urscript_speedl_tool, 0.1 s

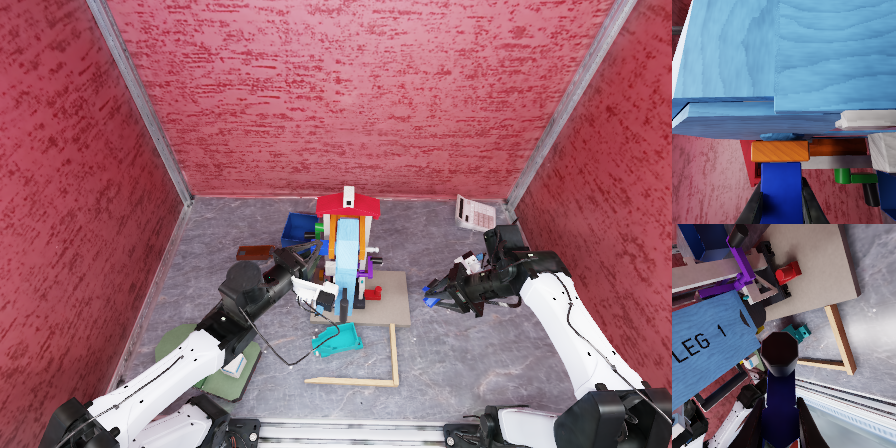R 222 681 363, -67 73 16, 62 66 -42, 22. L -37 586 426, 68 0 73, -1 100 1, 24. Camera 898, 0 76 65, 100 -1 0

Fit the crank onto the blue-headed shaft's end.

speedl(in_tool([-0.015, -0.111, 0.009, 0.48, 0.35, 0.41]), a=5) # right
rq_move(255) # right
speedl(in_tool([0.000, 0.000, 0.000, 0.00, 0.00, 0.00]), a=5) # left
rq_move(255) # left
